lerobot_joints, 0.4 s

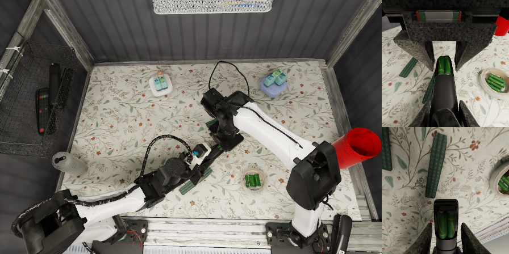R joints 38 112 98 -76 -4 89, 281 -62 122, -6 6 -100, -76 -65 1, 35. L joints -55 80 26 29 -5 -2, 232 -7 121, 58 -70 -41, -77 -64 0, 33. Camera -1 -3 868, 42 7 -90, 2 -100 -6
{"right_j1.pos": 38.1, "right_j2.pos": 112.3, "right_j3.pos": 98.1, "right_j4.pos": -75.6, "right_j5.pos": -4.1, "right_j6.pos": 88.5, "right_grip.pos": 39, "left_j1.pos": -55.0, "left_j2.pos": 79.5, "left_j3.pos": 26.4, "left_j4.pos": 29.4, "left_j5.pos": -4.7, "left_j6.pos": -2.2, "left_grip.pos": 37}

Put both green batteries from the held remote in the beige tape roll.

{"right_j1.pos": 38.3, "right_j2.pos": 111.9, "right_j3.pos": 97.6, "right_j4.pos": -75.1, "right_j5.pos": -3.8, "right_j6.pos": 88.7, "right_grip.pos": 0, "left_j1.pos": -54.9, "left_j2.pos": 79.4, "left_j3.pos": 26.3, "left_j4.pos": 29.5, "left_j5.pos": -4.3, "left_j6.pos": -2.1, "left_grip.pos": 0}
